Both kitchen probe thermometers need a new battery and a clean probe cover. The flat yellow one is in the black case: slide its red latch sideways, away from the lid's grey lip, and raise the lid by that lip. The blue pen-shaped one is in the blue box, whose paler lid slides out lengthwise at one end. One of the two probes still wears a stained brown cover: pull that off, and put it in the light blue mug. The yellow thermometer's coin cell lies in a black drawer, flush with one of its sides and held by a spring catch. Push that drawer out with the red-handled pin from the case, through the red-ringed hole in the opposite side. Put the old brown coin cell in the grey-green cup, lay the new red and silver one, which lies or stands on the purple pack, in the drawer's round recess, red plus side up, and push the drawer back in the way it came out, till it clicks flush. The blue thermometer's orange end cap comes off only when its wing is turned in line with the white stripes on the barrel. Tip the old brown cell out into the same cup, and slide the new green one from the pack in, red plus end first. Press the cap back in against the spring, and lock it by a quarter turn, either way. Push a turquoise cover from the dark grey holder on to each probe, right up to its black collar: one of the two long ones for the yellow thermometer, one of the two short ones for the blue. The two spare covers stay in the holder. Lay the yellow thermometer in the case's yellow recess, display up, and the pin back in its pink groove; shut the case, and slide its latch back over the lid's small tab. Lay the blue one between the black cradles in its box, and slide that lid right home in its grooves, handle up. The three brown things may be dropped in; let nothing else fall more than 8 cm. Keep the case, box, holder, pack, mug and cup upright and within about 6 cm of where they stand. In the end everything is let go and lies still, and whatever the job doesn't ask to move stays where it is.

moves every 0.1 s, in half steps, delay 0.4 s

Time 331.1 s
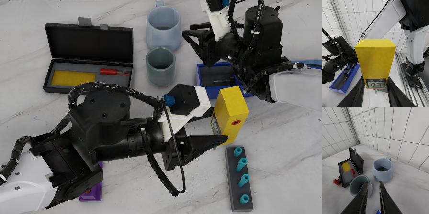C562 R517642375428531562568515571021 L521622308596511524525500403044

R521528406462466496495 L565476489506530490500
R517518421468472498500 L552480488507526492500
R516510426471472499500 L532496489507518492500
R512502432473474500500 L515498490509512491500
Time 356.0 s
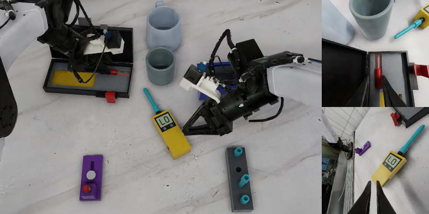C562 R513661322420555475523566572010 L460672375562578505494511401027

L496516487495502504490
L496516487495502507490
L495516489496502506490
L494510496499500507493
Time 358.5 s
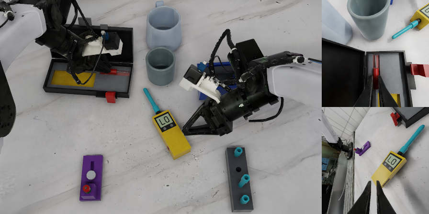C562 R513661322420555475523566572010 L460673374564577504494510401011

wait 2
L504502500
L504506500500502500500
L504504500
L504504500
L504504500500502500495
L504504500500502500495
L505504502500502500490
L504504505502502499490
L504504505502500499491
L504504500500500500493
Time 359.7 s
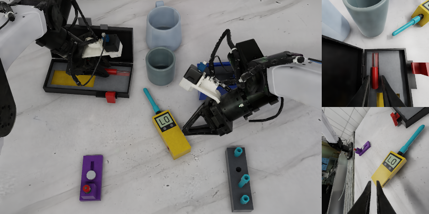C562 R513661322420555475523566572010 L459674373562579503494509401023

L504504500500500500495
L504504500500500500495
L505504502499500498505
L504504500
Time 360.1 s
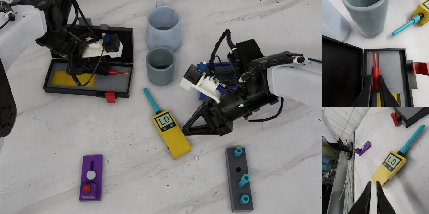C562 R513661322420555475523566572010 L459674374561579503493509401014

L504504500
L504504500
L504500500
L504498500
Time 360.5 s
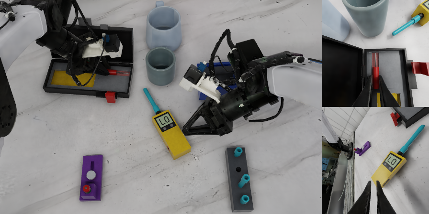C562 R513661322420555475523566572010 L459675374561579503493509401014

L504498500
L504498500
L504498500
L504498500
L504498500
L504498500
L504498500
L504498500
L503496501
L500494500
L500494500
L500494500
L502494499
L502496499
L500494500
L500496500
L501496502
L501496502
L501496502
L501496502
L501496502
L501496502
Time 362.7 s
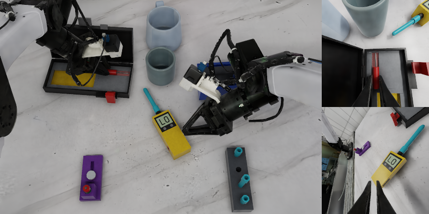C562 R513661322420555475523566572010 L459675374561579503493509401014

L501496502
L501496502
L503496501
L503496501
L502496499
L502496499
L502496499
L502496499
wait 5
L502476499504500500500
L501456502506500499500
L501432502506500499500
L501406502506500499500
L503410510511500499500
L502424514513498498500
L508440485508492498500
L516438464508484498500
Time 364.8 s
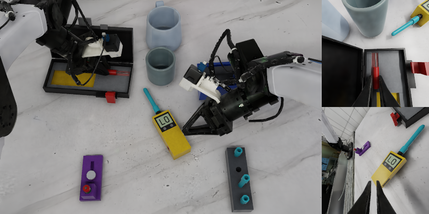C562 R513661322420555475523566572010 L459673373561579502493508401014

L525430441508478498500
L534420446513474498500
L528428471517478498500
L525444473515474499500
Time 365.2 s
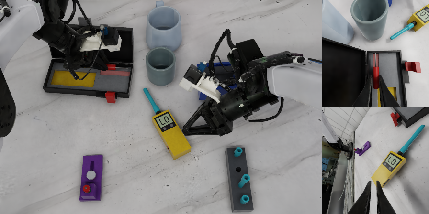C562 R513661322420555475523566572010 L459669372561579502495507400014

L520458464512472501500
L519464451508470503500
R501500502503500501500 L526458452510470502500
R499498503 L527456454513470500500
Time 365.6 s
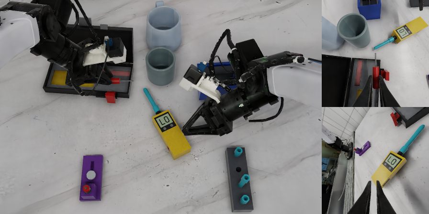C562 R513661322420555475523566572010 L464663358562578506503505400014

R500498504 L526464452513468500500
R495512503504504503500 L525472450511468499500
R492526502504504505500 L526476452511466499500
R490536498503506507500 L523480456511466499500
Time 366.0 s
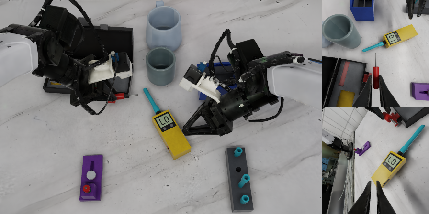C562 R513661322420555475523566572010 L467663345560580509513502401014

R490532498503504507500 L523482456511464499500
R492526502502504508500 L524484457513464498500
R492522502501502506500 L526486457512464497500
R493520499501502506500 L526488457513466496500
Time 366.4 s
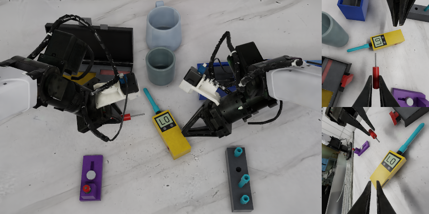C562 R512664322420555476524565572010 L470663330557581514524499403014

R494520496 L527488463513468496500
R496520495 L523484478514470493500
R497520495496500502500 L522492500516474492500
R501520493 L519500517516480492500
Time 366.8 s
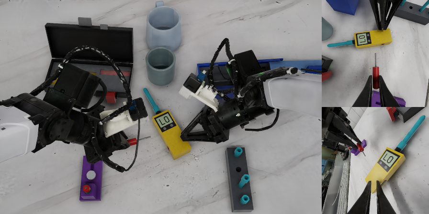C562 R512668322419555478524565572010 L474665317554582517533498406014

R503520492494500496500 L520502524516484492500
R504520494496500495500 L518502529517488494500
R504520494496500495500 L516504528515490495500
R504520494496500495500 L511504528513492496500
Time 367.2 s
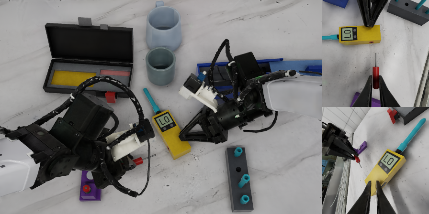C562 R511668322417552479522565573010 L477669306551583521542497409014

R504520494497500495500 L510502526513492496500
R504520494497500493500 L512502525513494496500
R505520496497500493500 L511502523513494496500
R505520496497500493500 L511496523513494496500
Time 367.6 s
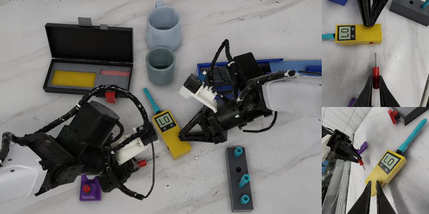C562 R511668322417551478521565573010 L478672306551583524544498410014

R505520496497500493500 L508490521512494497500
R506520495498500492500 L505488520512494497500
R506520495498500492500 L505488520510494497500
R506520495498500492500 L505486520512494497500
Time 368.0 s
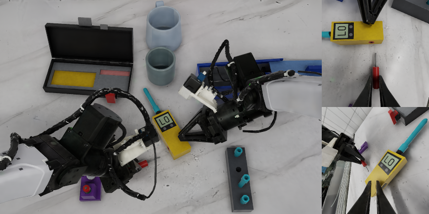C562 R510668322416550478521566572010 L479675307551583524545498411014

R506520495498500492500 L505486520512494497500
R506518495498500492500 L505486520512494497500
R506518495498500492500 L505486520512494497500
R506518495498500492500 L504486518510496497500
R505518496498500492500 L503488512508498498500
R506518495498500492500 L502490508
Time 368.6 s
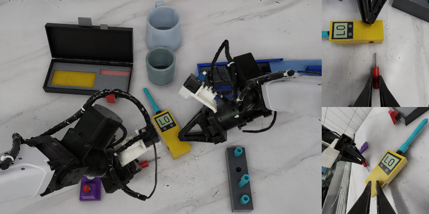C562 R510668322416550478520566572010 L479675307551582524545498411014

R506518495498500492500 L502492504
R505518496498500492500 L501492502
R506518495498500492500 L502494499
R506518495498500492500
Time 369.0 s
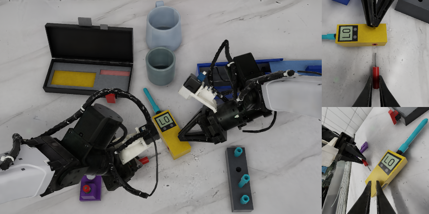C562 R510668322416550478520566572010 L479675308551581528547501412014

R506518495498500492500
R506518495498500492500
R506518495498500492500
R506518495498500492500 L504502503
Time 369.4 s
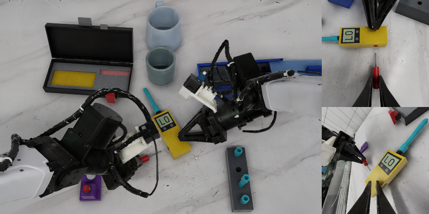C562 R510668322416550478520566572010 L480674309551581529547502412014

R506518495498500492500 L510502506
R506518495498500492500 L512504507
R506518495498500492500 L519504511
R505518496498500492500 L520506515
R505518496498500492500 L522504518
R506518495498500492500 L518500518
R506518495498500492500 L514498515
R506518495498500492500 L511500513
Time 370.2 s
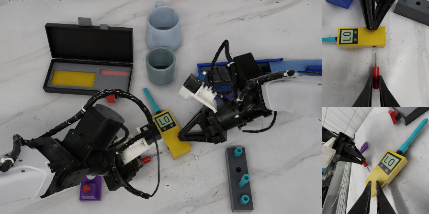C562 R510668322416550478520566572010 L481674309552581529546502411014

R505518496498500492500 L510500511
R506518495498500492500 L510500511
R505518496498500492500 L510500511
R505518496498500492500 L507500510
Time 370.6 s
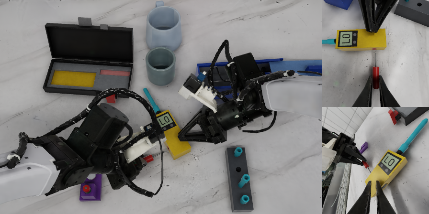C562 R510668322416550478520566572010 L482674309552581529546502411014

R506518495498500492500 L503500505
R506518495498500492500
R506518495498500492500
R506518495498500492500
R506518495498500492500 L501500502
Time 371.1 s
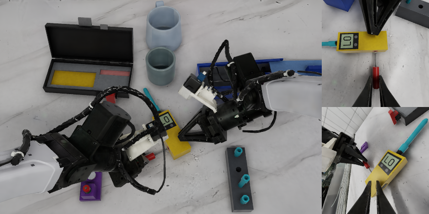C562 R510668322416550478520566572010 L483674311552581529547502412014

R506518495498500492500 L504500503
R506518495498500492500 L504500505
R505518496498500492500 L506500504
R506518495498500492500 L505500502
R506518495498500492500 L505500502
R506518495498500492500 L505500502
R506518495498500492500 L505500502
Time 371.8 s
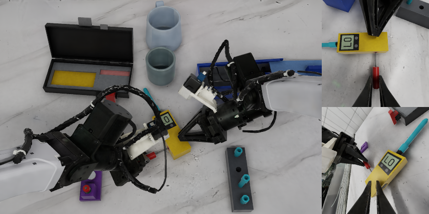C562 R510668322416550478520566572010 L484674311552581529547502412014

R506518495498500492500 L505500502
R506518495498500492500
R506518495498500492500 L509500505
R506518495498500492500 L515500508
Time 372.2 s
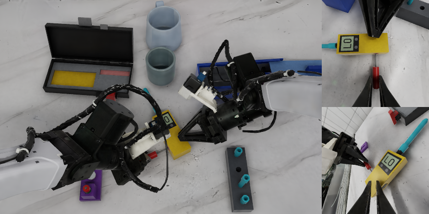C562 R510668322416550478520566572010 L484674312551581529546502411014

R505518496498500492500 L520500510
R505518496498500492500 L518500509
R506518495498500492500 L516498510
R506518495498500492500 L515498508
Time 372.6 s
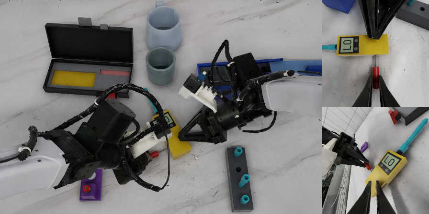C562 R510668322416550478520566572010 L485674312552581529546502411014

R505518496498500492500 L515500508
R506518495498500492500 L514500506
R506518495498500492500 L509500505
R506518495498500492500 L504500503
